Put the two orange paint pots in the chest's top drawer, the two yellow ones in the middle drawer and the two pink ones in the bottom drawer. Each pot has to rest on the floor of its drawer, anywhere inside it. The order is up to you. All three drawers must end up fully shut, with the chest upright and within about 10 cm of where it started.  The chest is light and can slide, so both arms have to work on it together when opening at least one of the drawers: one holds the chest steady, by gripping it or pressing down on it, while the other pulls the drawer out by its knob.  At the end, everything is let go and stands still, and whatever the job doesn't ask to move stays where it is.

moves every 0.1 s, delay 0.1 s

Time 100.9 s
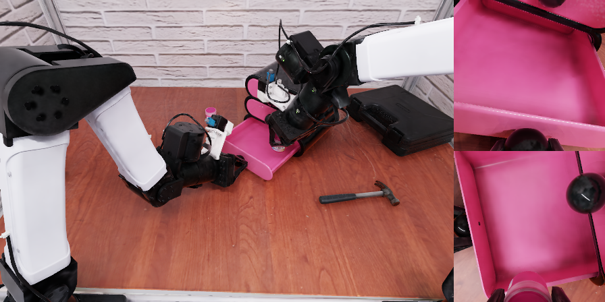C543 R527605367474591531581504558033 L507623367568543560573470439030

R487502511 L490498497504499497490
R487505513 L492498499504500497490
R487506515503500501490 L494497501503500498490
R487506515503500502490 L496497502503500498490
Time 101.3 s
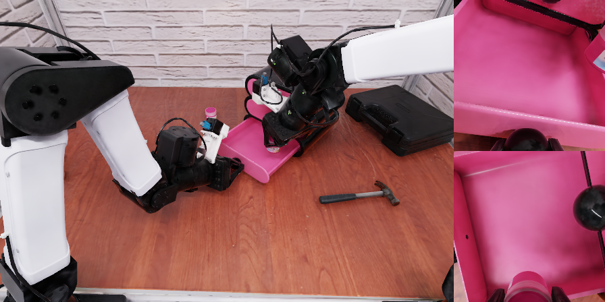C543 R525609369475592529582504557033 L506624366568541560573470438030

R488505514504500502490 L497497502503499498490
R489503513504500502490 L497498502503499498490
R491502511503500502490 L497498502502499498490
R492502509 L498498503502499498490
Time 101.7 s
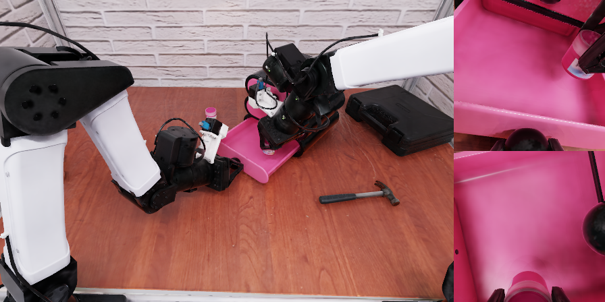C543 R524613372474592530582504557033 L505623365568541561573470438029

R493504507 L499498503
R494505507 L500498503
R495506506 L500498503
R496507505 L500498503
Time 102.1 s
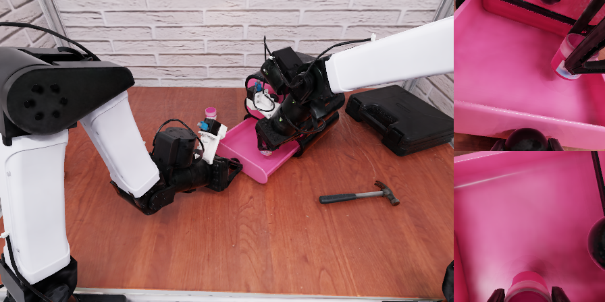C543 R523615373474591531582504557033 L505623365569540561572470438029

R496509503 L500498503
R497510501 L500498503
R497511500 L500498502
R498508500 L500498502
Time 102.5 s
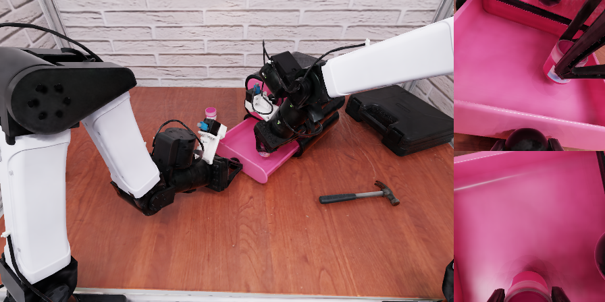C543 R522617374473591532582504557033 L505623366569539561572470438029

R498508501 L500498502
R498508501 L500498502
R498508501 L500498502
R498506500 L500498502
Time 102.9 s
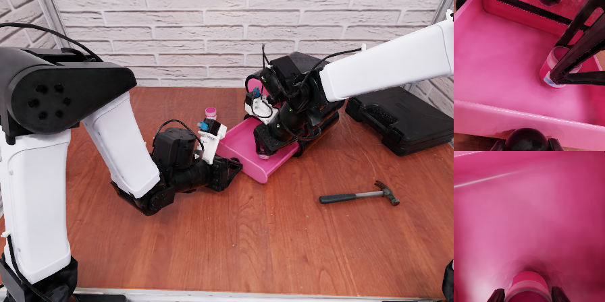C543 R522619374473591532582504557033 L505623366569539561572470438029

R498503500 L500498502
R498502500 L500498502
R498502499 L500498502
R499502499 L500498502
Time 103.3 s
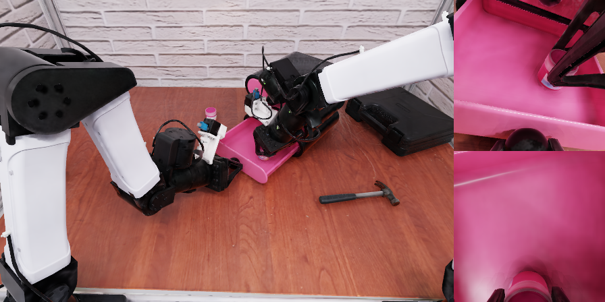C543 R522620375473591532582504557033 L505623366569539561572470438029

L500498502
L500498502
L500498502
L500498502
L500498502
L500498502
L500498501
L500498502
L500498502
L500499501
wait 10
R500500500500500499514 L500499501501500500527
R500500500500500500511 L500499501501500500527
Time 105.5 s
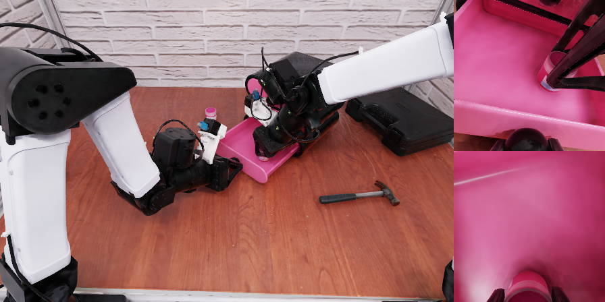C543 R522621374473591532582504557034 L505623366568539562573470438033

R500500500500500500508 L501501498500502500519
L504512487496506503500
L504517483494507504500
L503517484494506504500
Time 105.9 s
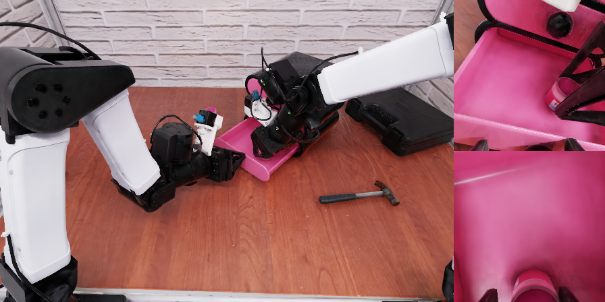C543 R522621374473591532582504557044 L504618371566533567575471440055

L502517485494505504500
L500515488495504504500
R501493499502500501500 L495502492497503503500
R502485497504501502500 L490488497499502502500
